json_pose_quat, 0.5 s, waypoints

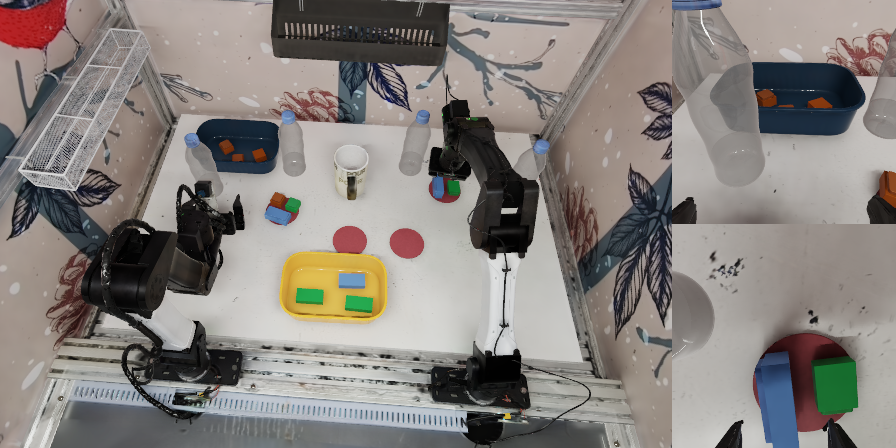R 531 -253 71, 28 -3 -96, -11 -99 0, 44. L 372 315 116, 97 9 -22, 9 -100 -2, 91. Camera -192 -7 946, 53 3 -85, 7 -100 1
{"right": {"position": [0.531, -0.253, 0.071], "rotation": [0.007, 0.988, -0.054, 0.142], "gripper": 0.044}, "left": {"position": [0.372, 0.315, 0.116], "rotation": [0.035, -0.779, -0.027, -0.625], "gripper": 0.091}}

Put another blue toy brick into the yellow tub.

{"right": {"position": [0.533, -0.250, 0.039], "rotation": [0.006, 0.989, -0.051, 0.142], "gripper": 0.045}}
